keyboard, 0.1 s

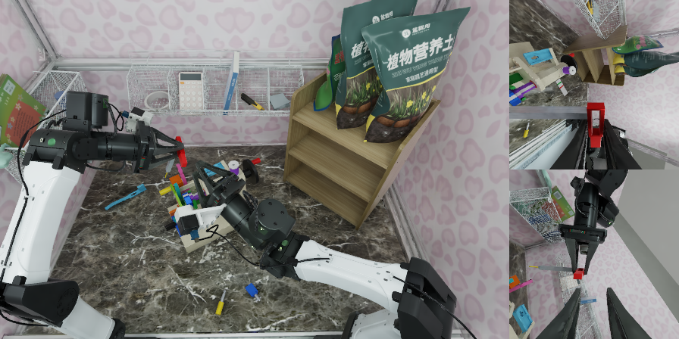R -119 467 385, -70 -32 64, 39 -92 -3, 35. L -180 471 454, 83 43 34, 44 -90 7, 19. Camera 879, -1 77 64, 100 1 0

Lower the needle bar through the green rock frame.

R> x1 L> d1 x19
